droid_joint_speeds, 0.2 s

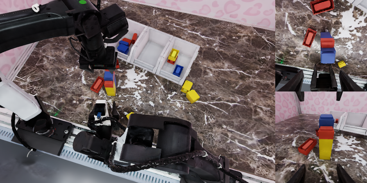R joints 95 128 52 44 75 30, 129 106 55, 95 28 -15, 29 -96 0, 54. L joints -39 88 77 -77 0 -53, 209 133 160, 0 -1 -100, 25 -97 1, 61. Camera -93 -75 714, 42 11 -90, 27 -96 1

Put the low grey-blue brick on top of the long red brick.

[0.02, -0.19, 0.01, -0.28, 0.01, 0.06, 0.40, 0.00, -0.16, -0.03, -0.14, 0.00, 0.00, 0.32]
